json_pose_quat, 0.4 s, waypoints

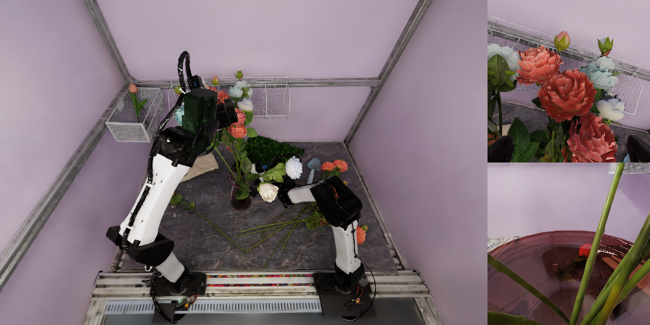R 347 73 168, -4 100 0, 100 4 -2, 67. L 403 145 502, 96 -8 -28, 2 -95 32, 92. Camera -120 59 880, 63 0 -78, -1 -100 0
{"right": {"position": [0.347, 0.073, 0.168], "rotation": [0.517, -0.494, -0.504, -0.484], "gripper": 0.067}, "left": {"position": [0.403, 0.145, 0.502], "rotation": [0.124, 0.794, 0.104, 0.586], "gripper": 0.092}}

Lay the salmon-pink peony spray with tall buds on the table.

{"right": {"position": [0.348, 0.073, 0.168], "rotation": [0.517, -0.494, -0.504, -0.485], "gripper": 0.063}, "left": {"position": [0.473, 0.134, 0.467], "rotation": [0.096, 0.795, 0.119, 0.587]}}
